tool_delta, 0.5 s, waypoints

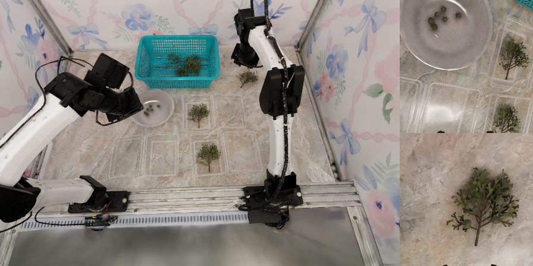R 188 709 686, 13 95 29, 92 0 -39, 30. L -199 605 400, 25 88 41, 89 -37 27, 32. Camera 838, 0 89 46, 100 0 0

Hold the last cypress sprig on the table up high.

R479513530497483516499 L500500500500500500499
